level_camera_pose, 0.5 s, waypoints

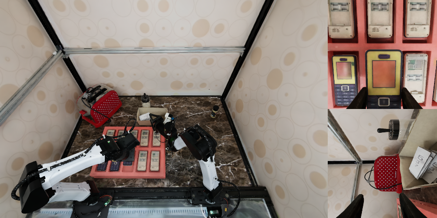R -76 748 551, -65 1 76, 0 100 -1, 55. L -192 768 311, 4 95 32, 100 -4 -1, 48. Camera 885, 0 77 64, 100 0 0
R481687388435501576500600499055 L452692328504595532600496499048

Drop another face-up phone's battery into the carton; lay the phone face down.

R481687388435501576500600499056 L457684361516595526584501446037
